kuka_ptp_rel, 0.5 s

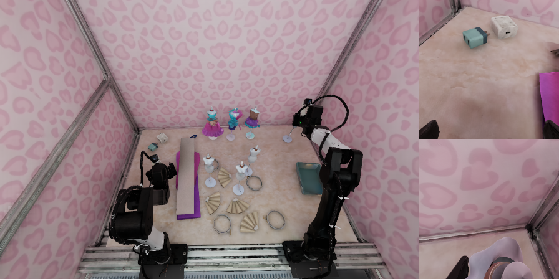R joints -10 124 101 -3 -1 0, 625 -414 185, 88 -15 -46, -17 -99 0, 35. L joints 2 90 24 38 -13 -11, 385 358 74, 84 26 -46, 34 -94 8, 93. Camera -105 90 878, 64 1 -77, -2 -100 -2

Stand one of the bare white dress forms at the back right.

R: PTP_REL {A1 -0.03, A2 -0.03, A3 -0.20, A4 0.27, A5 -0.22, A6 0.58}
R: GRIP(80.0)
